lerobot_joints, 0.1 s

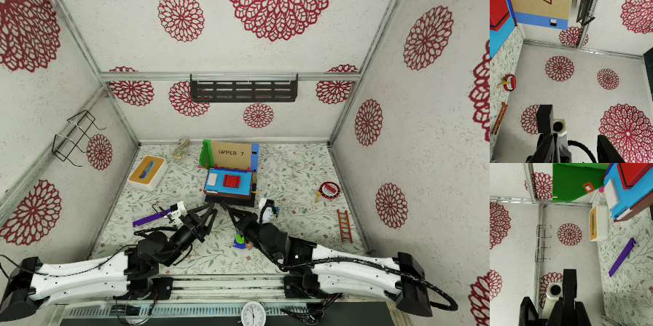R joints 71 50 30 8 27 92, 173 -25 263, 72 69 -14, -6 -14 -99, 8. L joints -72 47 21 29 -31 -97, 174 41 284, 75 -66 7, 4 15 99, 35. Camera -130 -64 879, 64 0 -77, -1 -100 0
{"right_j1.pos": 71.1, "right_j2.pos": 50.1, "right_j3.pos": 30.2, "right_j4.pos": 8.4, "right_j5.pos": 27.3, "right_j6.pos": 91.9, "right_grip.pos": 8, "left_j1.pos": -71.8, "left_j2.pos": 46.8, "left_j3.pos": 21.4, "left_j4.pos": 29.1, "left_j5.pos": -30.5, "left_j6.pos": -97.0, "left_grip.pos": 37}

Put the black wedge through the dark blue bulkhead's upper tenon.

{"right_j1.pos": 71.0, "right_j2.pos": 50.0, "right_j3.pos": 30.0, "right_j4.pos": 10.0, "right_j5.pos": 27.1, "right_j6.pos": 91.8, "right_grip.pos": 0, "left_j1.pos": -73.7, "left_j2.pos": 44.2, "left_j3.pos": 19.1, "left_j4.pos": 25.6, "left_j5.pos": -33.4, "left_j6.pos": -96.9, "left_grip.pos": 37}
